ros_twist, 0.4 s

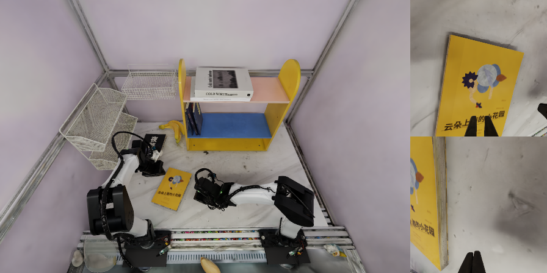R 182 79 47, 30 48 -82, -19 -82 -55, 0. L 282 261 107, 18 -43 -89, -11 -90 41, 3. Camera -117 50 893, 63 -1 -78, -1 -100 0

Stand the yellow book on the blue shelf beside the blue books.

right_twist: {linear: {x: 0.000, y: 0.000, z: 0.000}, angular: {x: 0.00, y: 0.00, z: 0.00}}
right_gripper: {position: 0.000}
left_twist: {linear: {x: -0.026, y: 0.080, z: -0.095}, angular: {x: 0.21, y: 0.17, z: -0.28}}
left_gripper: {position: 0.000}
